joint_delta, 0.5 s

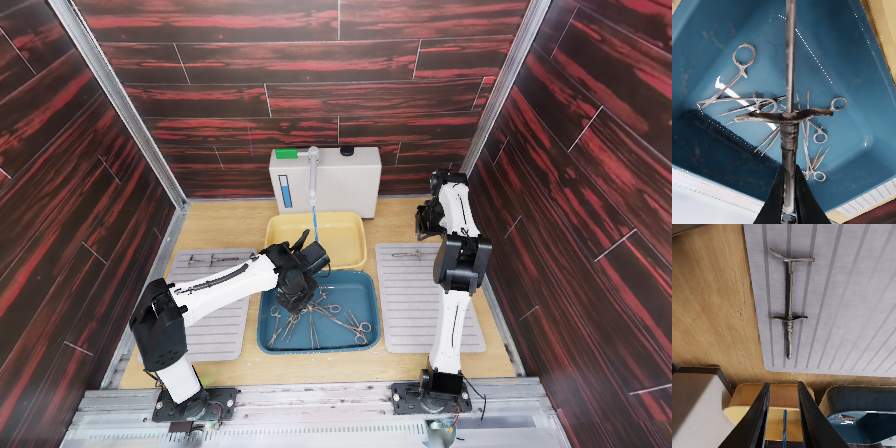R joints -10 133 130 -86 -10 82, 452 -348 124, 4 16 -99, -100 2 -4, 27. L joints -52 102 83 -65 -1 -100, 222 30 122, 8 -8 -99, 75 -66 11, 10. Camera -125 -57 894, 63 -1 -77, -3 -100 0

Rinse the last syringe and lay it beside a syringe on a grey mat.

R514337244583505367501 L525511501597395448490
